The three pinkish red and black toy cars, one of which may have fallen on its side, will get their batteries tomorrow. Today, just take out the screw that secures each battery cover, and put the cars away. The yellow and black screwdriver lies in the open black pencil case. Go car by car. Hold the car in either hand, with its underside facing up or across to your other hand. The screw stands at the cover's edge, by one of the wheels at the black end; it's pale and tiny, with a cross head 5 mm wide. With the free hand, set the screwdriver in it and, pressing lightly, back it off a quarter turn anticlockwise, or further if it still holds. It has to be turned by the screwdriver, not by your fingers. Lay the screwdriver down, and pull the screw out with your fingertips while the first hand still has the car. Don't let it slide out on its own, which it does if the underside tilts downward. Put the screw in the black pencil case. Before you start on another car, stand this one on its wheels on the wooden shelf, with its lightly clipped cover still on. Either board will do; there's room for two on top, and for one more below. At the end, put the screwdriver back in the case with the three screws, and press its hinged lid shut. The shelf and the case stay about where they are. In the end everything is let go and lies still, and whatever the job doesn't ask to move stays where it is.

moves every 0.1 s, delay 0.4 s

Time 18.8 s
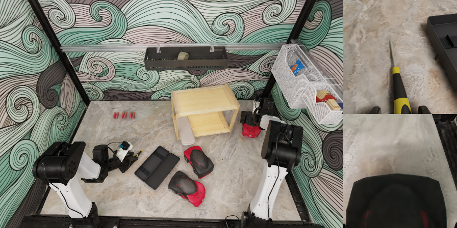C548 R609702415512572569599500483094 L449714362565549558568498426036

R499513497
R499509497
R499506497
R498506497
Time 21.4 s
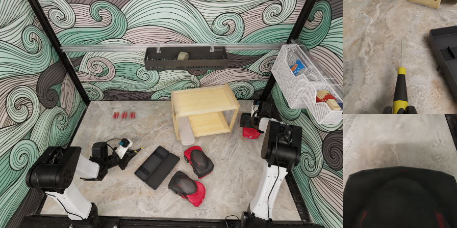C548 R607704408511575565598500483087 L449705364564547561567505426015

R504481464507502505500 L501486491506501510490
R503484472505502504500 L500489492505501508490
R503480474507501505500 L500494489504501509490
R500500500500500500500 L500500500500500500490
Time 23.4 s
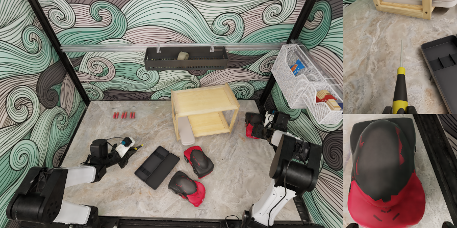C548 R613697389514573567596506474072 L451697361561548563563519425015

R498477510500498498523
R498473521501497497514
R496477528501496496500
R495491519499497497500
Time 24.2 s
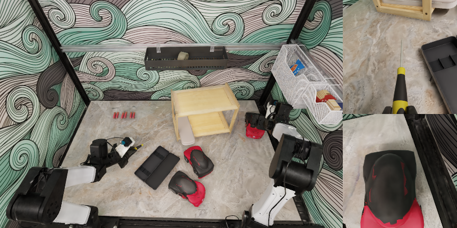C548 R613686396515568571597504476094 L451697361561548563563519425015

R497510512498498499500
R498509511498498499500
R498510512498498499500
R497511511497498499500
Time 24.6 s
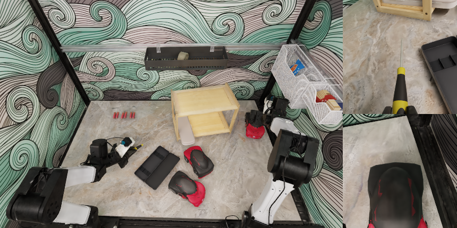C548 R613686403514570570597502478094 L451697361561548563563519425015

R497511509497498499500
R496511509497498499500
R497511509498498499500
R497512507498498499500
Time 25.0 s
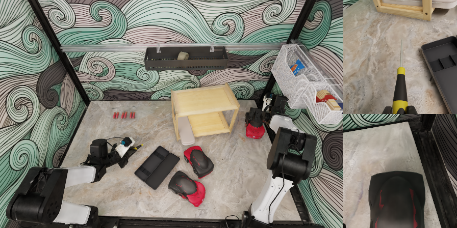C548 R613686406515569571598502478094 L451697361561548563563519425015

R497512504497498499500
R497512503497498500500
R497510502
R497511502
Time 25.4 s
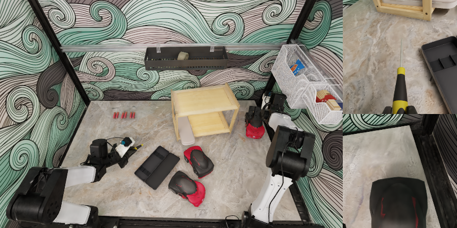C548 R613686409515569571598501479094 L451697361561548563563519425015

R497512501
R497511501
R498506501
hold
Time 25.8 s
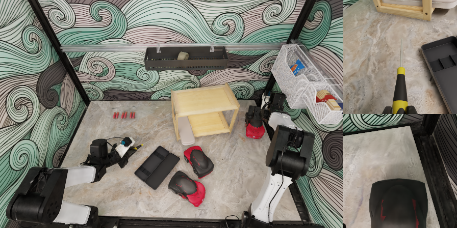C548 R613686409515569571598500479094 L451697361561548563563519425015

hold
hold
hold
hold
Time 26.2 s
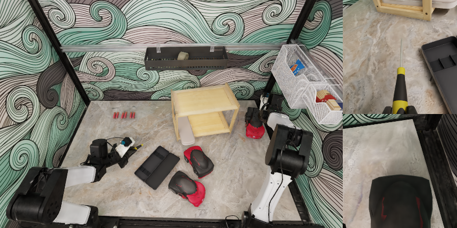C548 R612689409514571569598500481094 L451697361561548563563519425015

R503505507
R505510515
R504520513
R502528507
R500522502
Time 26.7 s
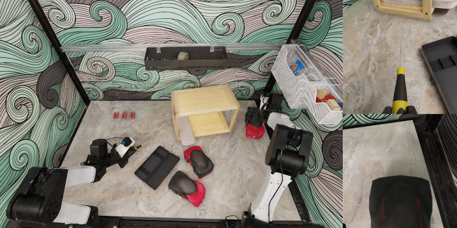C548 R612689410514571569598500481094 L451697361561548563563519425015

R500521500
R499522500
R499524499
R499521499
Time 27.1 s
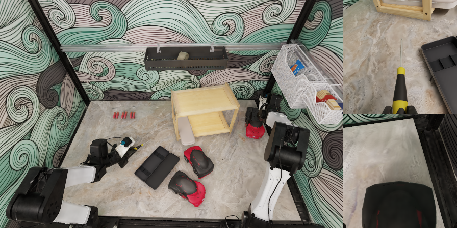C548 R613695413514571569598500481094 L451697361561548563563519425015

R499518499
R499515499
R499515499
R499517498
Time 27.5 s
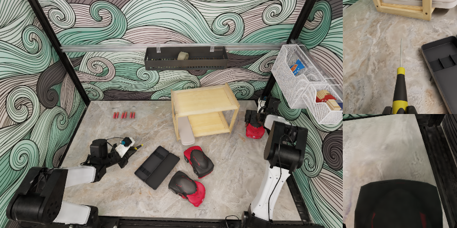C548 R613700413514571569598500481094 L451697361561548563563519425015

R498517497
R498517497
R498514497
R499511497
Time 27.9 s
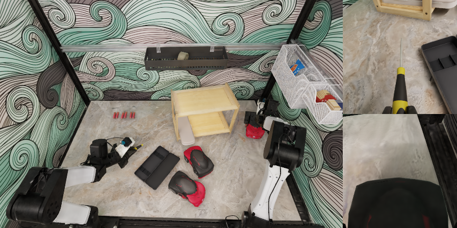C548 R614702414514571569598500481094 L451697361561548563563519425015

R498509497
R498508497
R498508496
R498508496
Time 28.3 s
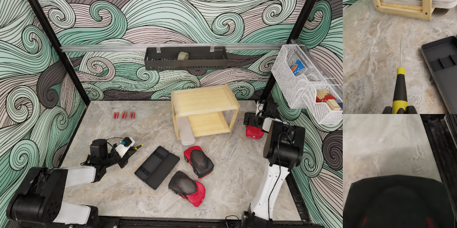C548 R614705414514571569598500481094 L451697361561548563563519425015

R498507496
R499504499
hold
hold
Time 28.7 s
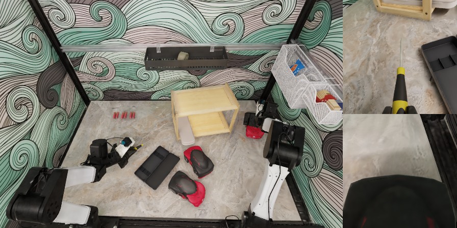C548 R614706413514571569598500481094 L451697361561548563563519425015

hold
hold
hold
R500502499
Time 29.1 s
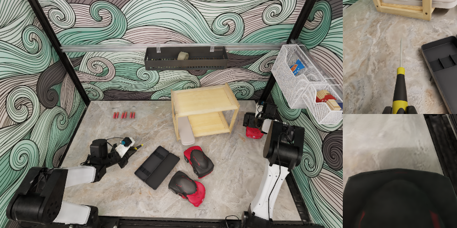C548 R613707413514571569598500481094 L451697361561548563563519425015

R500504498
R500504498500500500476
R500503499500500500476
R501502500500501499484
R501502499500501500484
R501502499500501500484
R501502499
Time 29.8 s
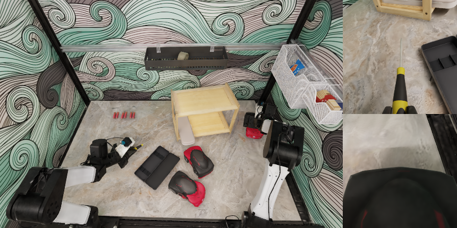C548 R613707413513571570598500481087 L451697361561548563563519425015

R501502499
R501502499
R501502499
R501502499
R501502499
R501502499
R501502499
R501502499
R501496499
R501490499
R501479498
R500468497
R498457492
R497446488
R494440480
R493436477506499498490
R494446483507499498490
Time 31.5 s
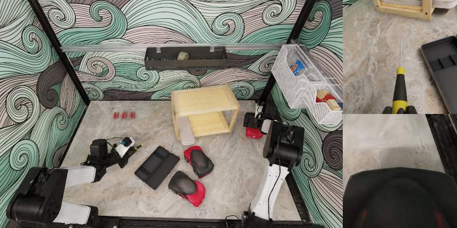C548 R613707413513571569598500481087 L451697361561548563563519425015

R497459492506499498490
R500469501506499498490
R501474502505499499490
R501473503505499498490
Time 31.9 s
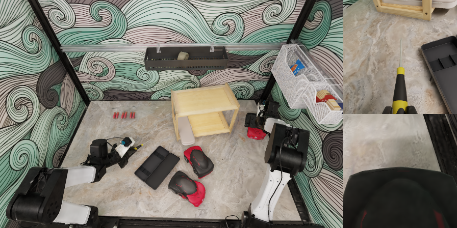C548 R611699405514574565598500480087 L451697361561548563563519425015

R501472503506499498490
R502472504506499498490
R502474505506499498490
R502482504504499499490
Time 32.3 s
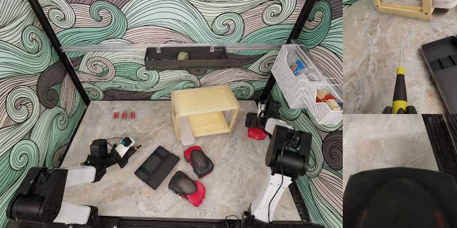C548 R610697403514575565598500480087 L451697361561548563563519425015

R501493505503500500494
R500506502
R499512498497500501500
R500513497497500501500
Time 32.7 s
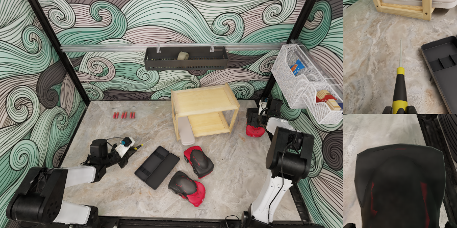C548 R610689404515570570598499480071 L451697361561548563563519425015

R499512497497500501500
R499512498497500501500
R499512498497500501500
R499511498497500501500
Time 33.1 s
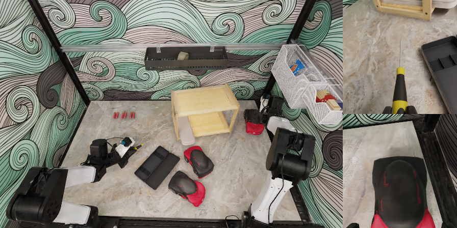C548 R611687405515568571598499481071 L451697361561548563563519425015

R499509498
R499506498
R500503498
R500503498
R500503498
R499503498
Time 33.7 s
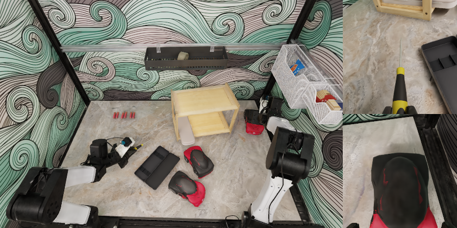C548 R610689405515570570598499481071 L451697361561548563563519425015

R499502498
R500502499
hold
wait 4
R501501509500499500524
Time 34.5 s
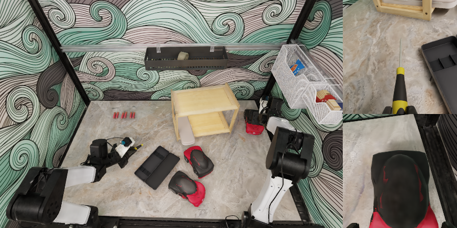C548 R610690405514570570598499481071 L451697361561548563563519425015

R503502516499498501524
R504501521500498501514
R504494518
R503490516502498499500
R503489515
R503490516
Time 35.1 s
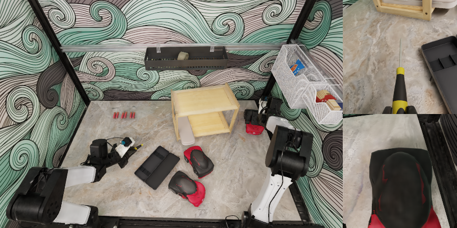C548 R611693408513573568598500482094 L451697361561548563563519425015

R503492514502498500500
R503493513
R503492513
R502492513
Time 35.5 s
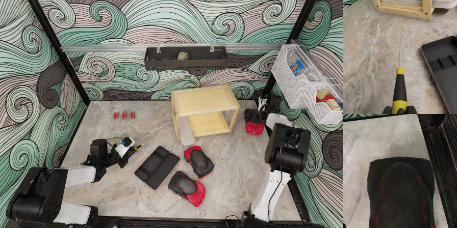C548 R612693411512572568598500483094 L451697361561548563563519425015

R502491510
R501491508
R501491506
R501491506
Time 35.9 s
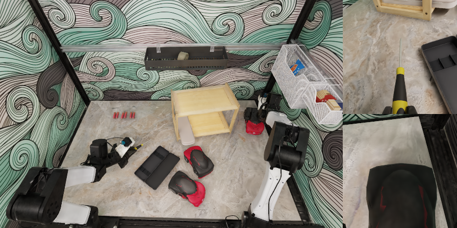C548 R612694414511573568599500484094 L451697361561548563563519425015

R502490506
R502490506
R502491505
R501495503
hold
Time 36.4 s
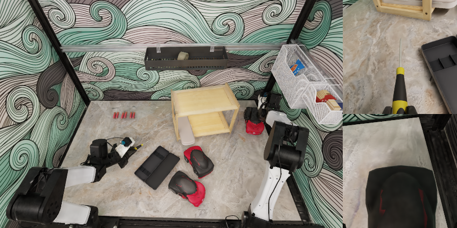C548 R612694414511573568599500484094 L451697361561548563563519425015

hold
hold
R502504507
R504509514
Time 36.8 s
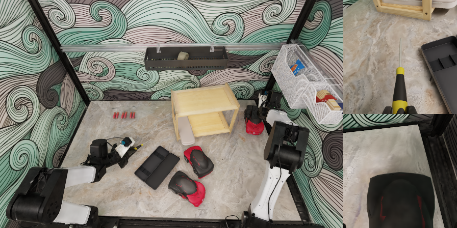C548 R613692416511571569599500484094 L451697361561548563563519425015

R504518512
R502526506
R500520500
R500519500
R500519499
R500521499
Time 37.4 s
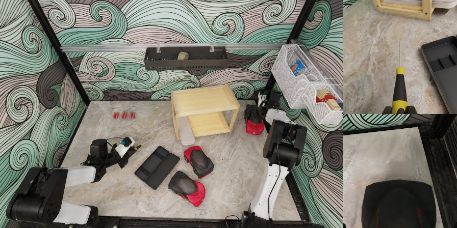C548 R614696419511572569599500484094 L451697361561548563563519425015

R499520498
R499518498
R500514499
R500514499
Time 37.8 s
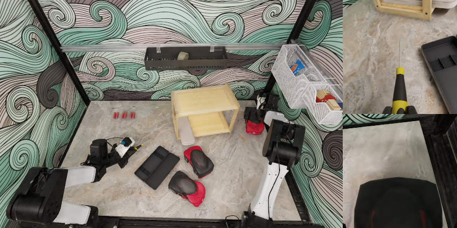C548 R614700419511571569599500484094 L451697361561548563563519425015

R499515498
R499517497
R499516497
R499513497
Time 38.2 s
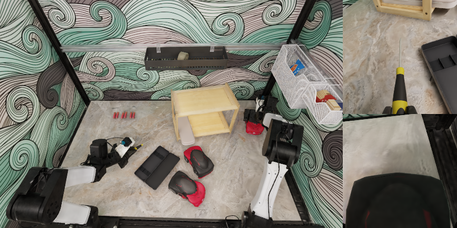C548 R614703420511571569599500484094 L451697361561548563563519425015

R499509497
R499507497
R499507497
R499507497
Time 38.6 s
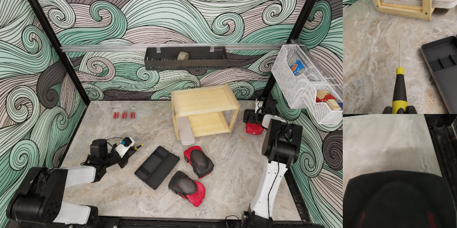C548 R614706420511571569599500484094 L451697361561548563563519425015

R499506497
R500503498
hold
hold
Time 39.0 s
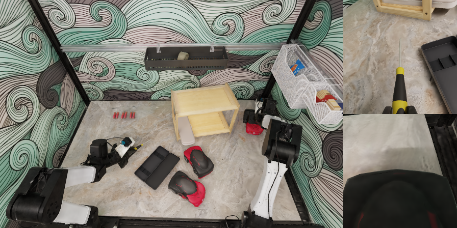C548 R614707419511571569599500484094 L451697361561548563563519425015

hold
hold
R500500500499499500476
R500500500499499500476
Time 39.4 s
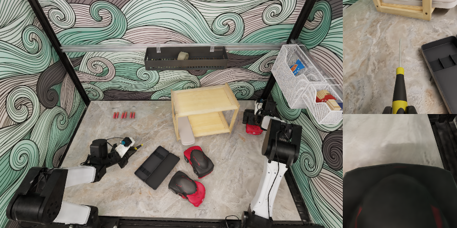C548 R614708419511571569599500484094 L451697361561548563563519425015

R500500500499500500481
R499500500499500500481
R499500500499500500481
hold
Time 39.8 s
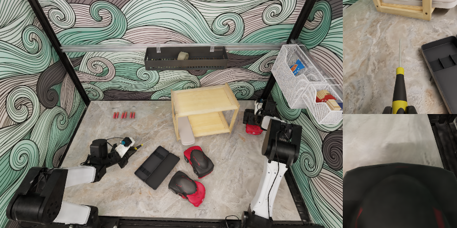C548 R614708419511571570599500485090 L451697361561548563563519425015

hold
hold
hold
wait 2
R500497500
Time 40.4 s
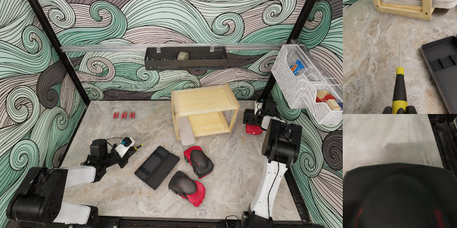C548 R614708419511571569599500485089 L451697361561548563563519425015

R500495500
R500492500
R500488501
R500488501
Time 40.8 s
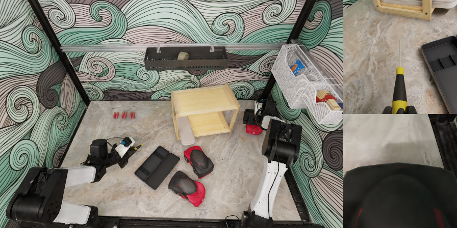C548 R614708419511572569599500485089 L451697361561548563563519425015

R501488502
R501488502
R501488502
R501488503
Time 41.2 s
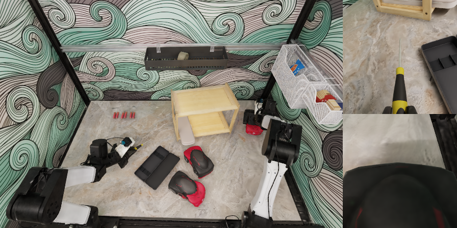C548 R614708418510573567599500485089 L451697361561548563563519425015

R501488503
R501489503
R501489503
R501489503
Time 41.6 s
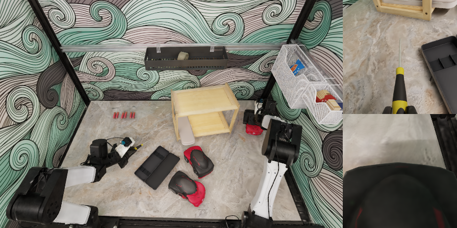C548 R614708418510573567599500485089 L451697361561548563563519425015

R501489503
R501489502
R501489503
R501490502
R501490503503500499490
R501490504503500499490
R501492504503500499490
R501495503
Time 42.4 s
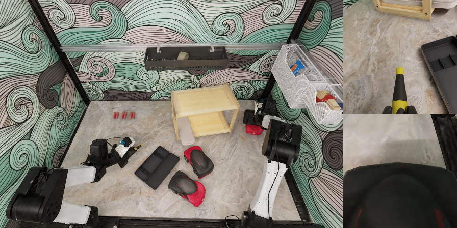C548 R614708418510574567599500485089 L451697361561548563563519425015

R501497503
R501498503
R501498503
R500499502
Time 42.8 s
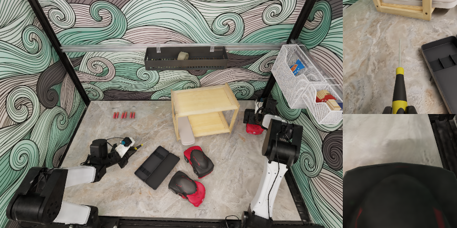C548 R614706418510573567599500485089 L451697361561548563563519425015

hold
hold
hold
hold
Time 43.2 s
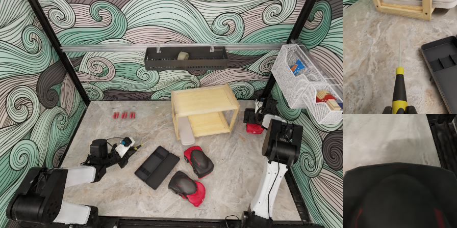C548 R614706419511572568599500485089 L451697361561548563563519425015

hold
R500505499497500501490
R500508499495500501490
R500508499494500501490
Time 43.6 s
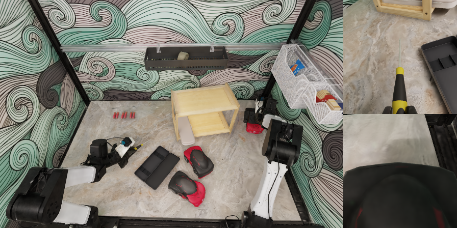C548 R614705419511572569599500485089 L451697361561548563563519425015

R499513498493500501490
R498521496490500502490
R497526494489499503490
R497529494488499503490
R496533492489499503490
R496535491489499503490
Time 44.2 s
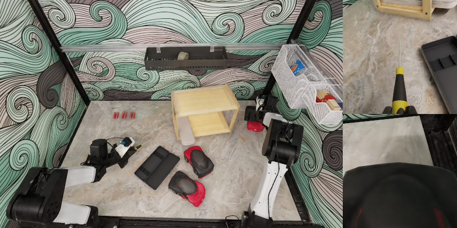C548 R615702420512572569599499484089 L451697361561548563563519425015

R496535490490499502490
R496532492491500502490
R497530493492500502490
R497530494492500502490
